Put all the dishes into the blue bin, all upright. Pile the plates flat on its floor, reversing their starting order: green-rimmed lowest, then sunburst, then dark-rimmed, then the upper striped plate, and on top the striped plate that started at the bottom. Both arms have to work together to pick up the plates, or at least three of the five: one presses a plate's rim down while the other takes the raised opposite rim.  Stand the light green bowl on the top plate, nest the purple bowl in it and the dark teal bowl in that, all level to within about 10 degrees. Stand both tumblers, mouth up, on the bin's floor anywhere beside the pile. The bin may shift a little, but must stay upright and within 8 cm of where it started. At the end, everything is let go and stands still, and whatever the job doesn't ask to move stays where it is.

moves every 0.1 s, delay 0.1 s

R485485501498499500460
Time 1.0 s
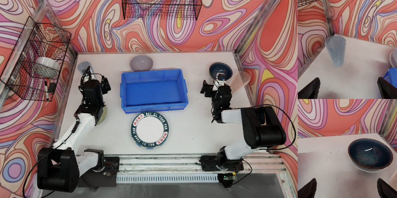C562 R588699380510528595599503488090 L428678370471535589594496533091

R470471502495498500460
R456458504495497500460
R453450507495498501460
R458468503492500500463
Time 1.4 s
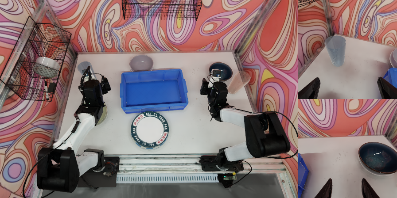C562 R577691381506531595600501494033 L428678370471535589594496533091

R463488500488501499483
R464498497487502499500
R464497499488502500500
R462497501490502500500
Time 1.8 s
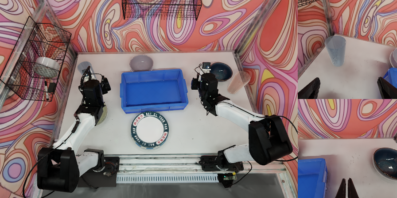C562 R563683382503538593600500497002 L428678370471535589594496533091

R461499502490501500500
R461501502490501500500
R460500502491501500500
R460500502492501500500
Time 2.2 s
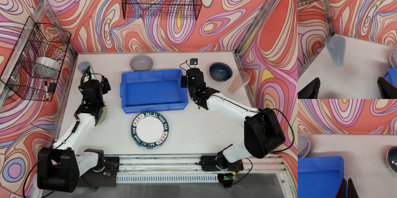C562 R549683383501546589600499500002 L428678370471535589594496533091

R460501501492501500500
R460502501492501500500
R460502501491501499500
R460503501491501499500
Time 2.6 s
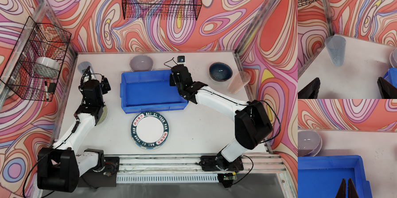C562 R534683384498553585600499502002 L428678370471535589594496533091

R460505501491501499500
R461509500492500499500
R461512499491500499500
R462516499492500499500
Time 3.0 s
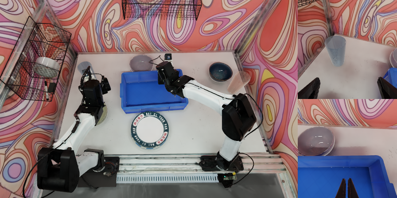C562 R520685386496559580600499505002 L428678370471535589594496533091

R462517499492500499500
R467524500493500499500
R470529501493501499500
R479535503495501499500
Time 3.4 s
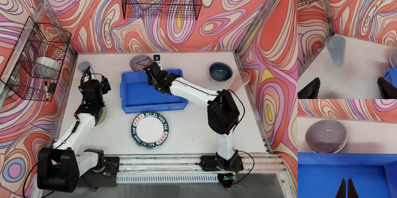C562 R507691387495565576600499507002 L428678370471535589594496533091

R486539505496501500500
R492540507
R493540510
R494537517
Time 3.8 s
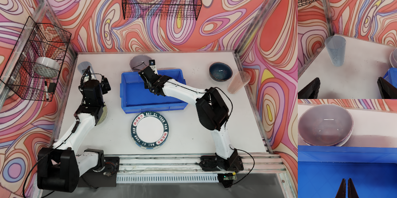C562 R504703388497568573600497507002 L428678370471535589594496533091

R495534522
R496521528
R496505532502500503500
R494491533503500503500
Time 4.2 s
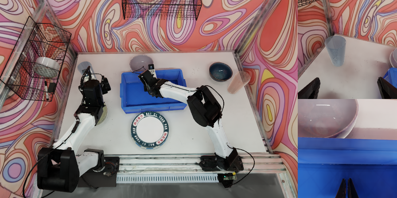C562 R503716393498570571600496506002 L428678370471535589594496533091

R493488528503499503500
R494493519
R497500514
R499502513
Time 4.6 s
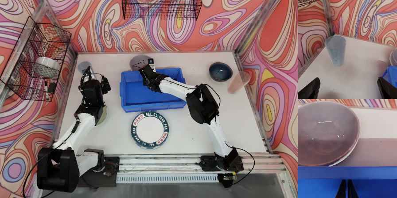C562 R501712400496568574600500506002 L428678370471535589594496533091

R500501514
R502501513
R502500513
R502500513
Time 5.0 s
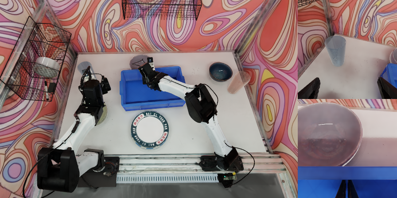C562 R501713403495568573600499507002 L428678370471535589594496533091

R502500514
R502500513
R503500511
R503500509
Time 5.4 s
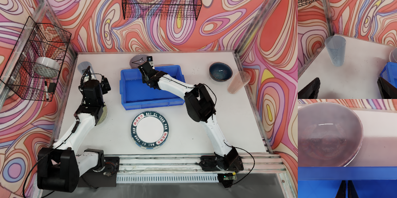C562 R500713404495568573600499507002 L428678370471535589594496533091

R503500508
R504500508
R503500508
R503500507
